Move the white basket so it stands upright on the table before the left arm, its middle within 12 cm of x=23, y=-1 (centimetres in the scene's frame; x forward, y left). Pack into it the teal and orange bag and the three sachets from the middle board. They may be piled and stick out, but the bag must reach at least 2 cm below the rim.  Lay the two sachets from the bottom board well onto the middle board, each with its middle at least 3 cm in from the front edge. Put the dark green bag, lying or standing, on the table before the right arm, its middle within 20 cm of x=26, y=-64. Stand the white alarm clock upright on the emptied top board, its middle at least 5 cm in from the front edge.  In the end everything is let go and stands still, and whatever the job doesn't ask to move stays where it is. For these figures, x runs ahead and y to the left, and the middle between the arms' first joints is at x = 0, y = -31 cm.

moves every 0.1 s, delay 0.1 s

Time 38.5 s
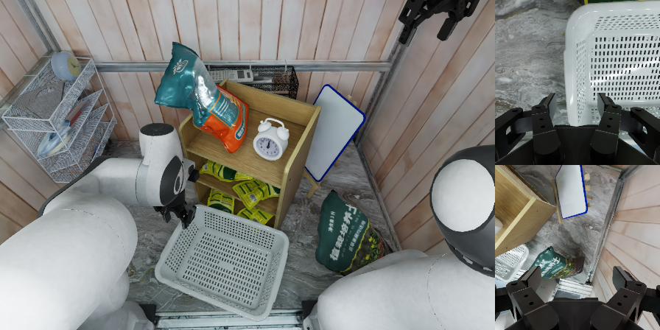C551 R592566383501600500596499527085e576554281 L450681341494599485593500464050e441567243

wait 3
L496511500
L492522500500498500500
L493530499
L498527499
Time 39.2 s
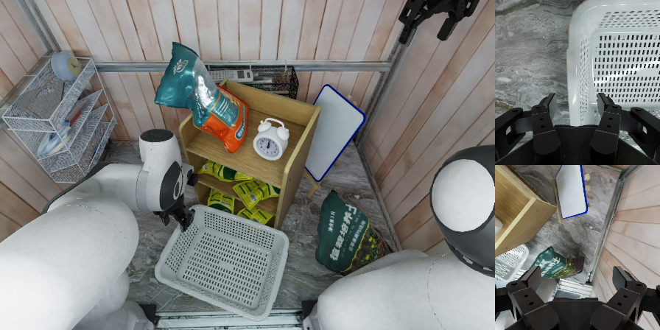C551 R592566383501600500596499527085e576554281 L448686340494599485594501465050e441566245

L502516499
L501513499
L499512499
L500514499
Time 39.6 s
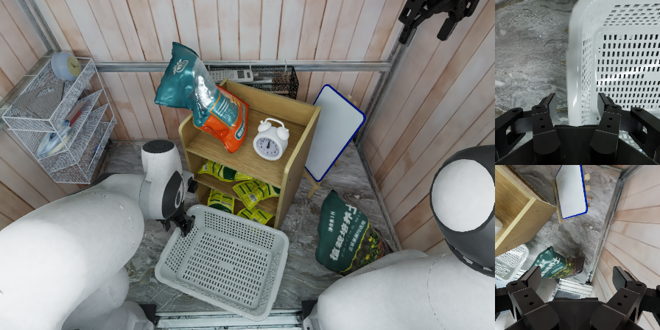C551 R592566383501600500596499527085e576554281 L448693340494599485594501465050e441563251

L500512499
L501507500
L501506500e506501505
L501507500e506501506
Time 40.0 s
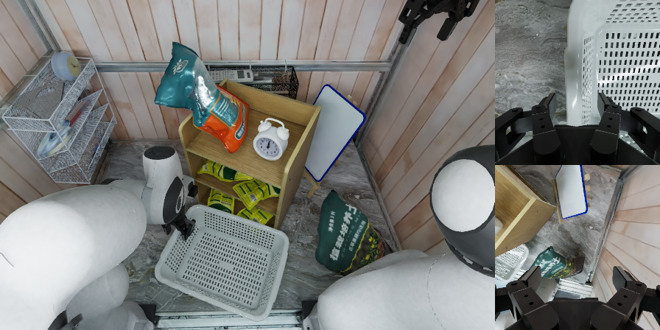C551 R592566383501600500596499527085e576554281 L447697339494599485594500465050e441562255

L500507500
L500504501
L501503501
L501502501500500499471
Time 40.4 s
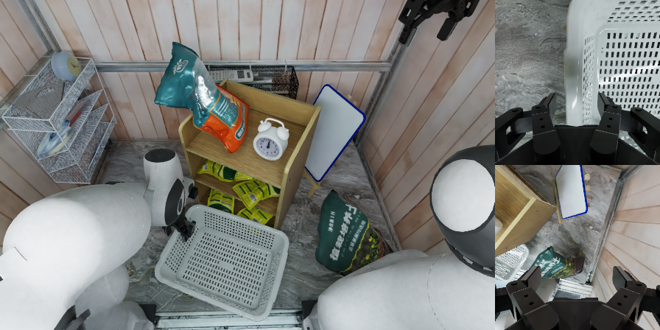C551 R592566383501600500596499527085e576554281 L447699339494599485594501465050e442562257

L501502500500500500471
L501502500500500500460
L501503500500500500463
L500503501500500499472
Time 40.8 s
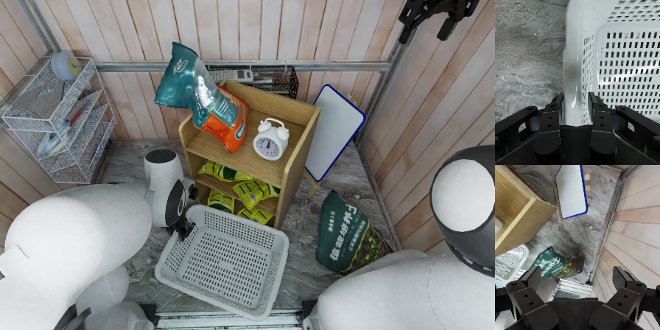C551 R592566383501600500596499527085e576554281 L447700339494599485594501465025e442562257

L500503500500499499477e506502502
L500503500500499499477e506502501
L500502500500500500477
L500502500
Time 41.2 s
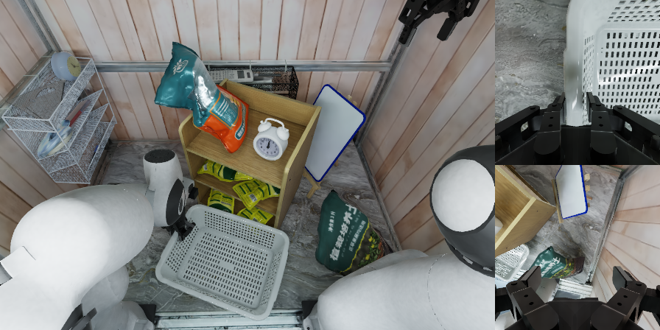C551 R592566383501600500596499527085e576554281 L448700339495599485594500465023e443562257

L500503500
L500503500
L500503500
L500502499
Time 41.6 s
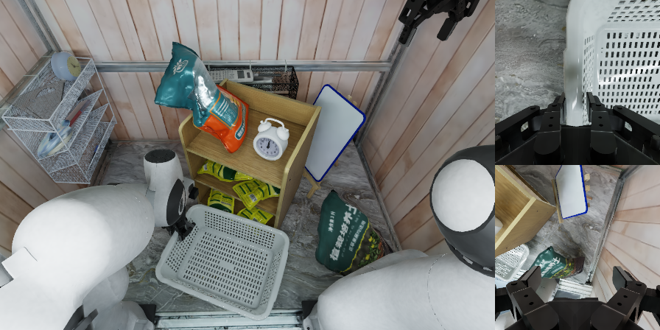C551 R592566383501600500596499527085e576554281 L448700339494599485594500465023e444562258

L500502499
L489502509500504500490
L477501518500509500490
L469501524499510500490
L470501524499510500490
L473500522500511501490
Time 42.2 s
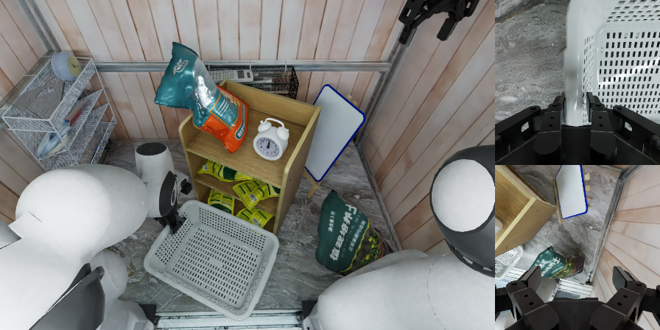C551 R592566383501600500596499527085e576554281 L439700346493599485589500454023e443560265

L472500522500511501490
L469500518500508500490
L468500516500505500490
L466500510
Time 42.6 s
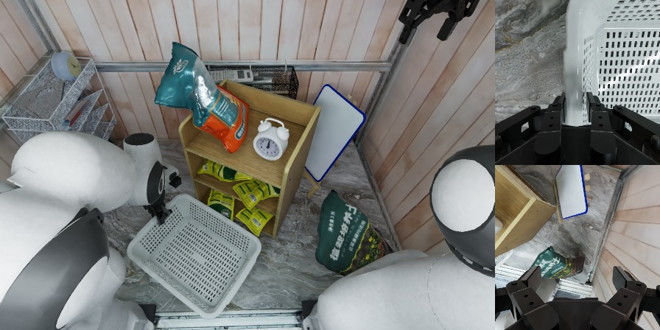C551 R592566383501600500596499527085e576554281 L427699354491599486582500443023e441558275

L466500507
L465501503500497500490
L464501500500495500490
L465501497501494500490
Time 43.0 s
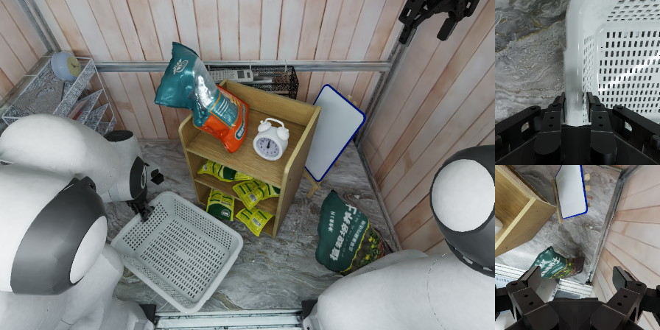C551 R592566383501600500596499527085e576554281 L413699356491599486583500445022e438557280

L466501495501493500490
L465501492501491500490
L464501491500490500490
L466501489500490500490
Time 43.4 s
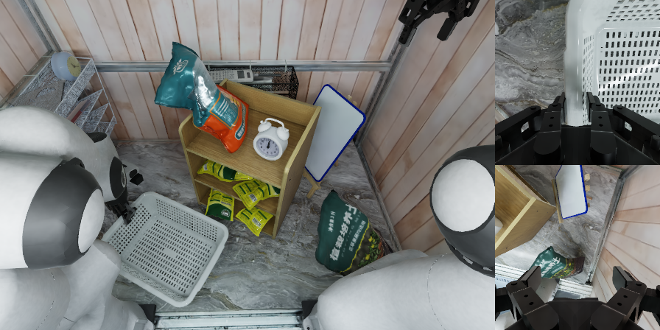C551 R592566383501600500596499527085e576554281 L399699353493599485590500455022e436557283

L467501488500489501490
L468502487500488501490
L466502487500488501490
L467503487501489500490
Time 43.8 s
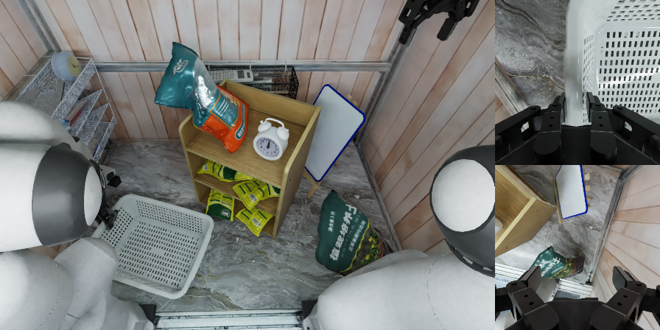C551 R592566383501600500596499527085e576554281 L386699348495599484596500472023e433556286

L467503487501489500490
L470503487500489500490
L474503488499491500490
L480504491500493500490
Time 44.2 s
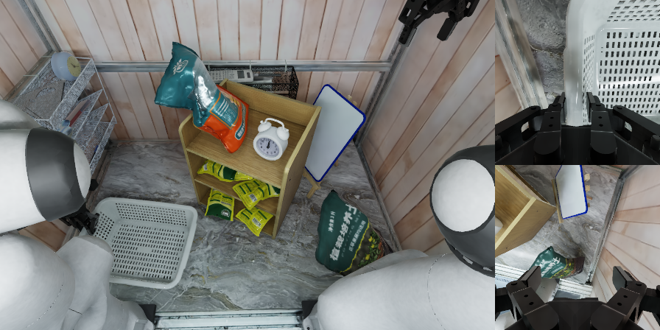C551 R592566383501600500596499527085e576554281 L373700343498599484599500488023e429556289

L484504492500494500490
L487504493500495500490
L489504494500496500490
L491504495
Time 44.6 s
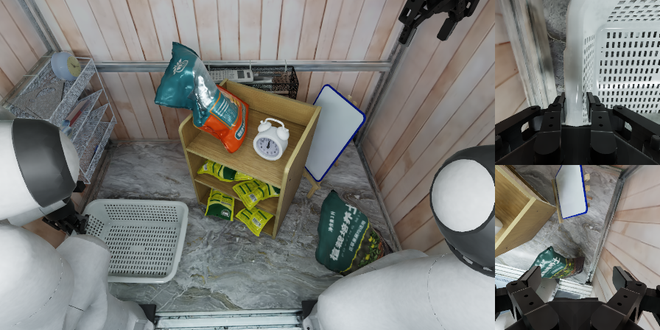C551 R592566383501600500596499527085e576554281 L367700341499599484600500496023e426555291

L492504495500498500490
L493504495500497500490
L492504495500497500490
L494504495
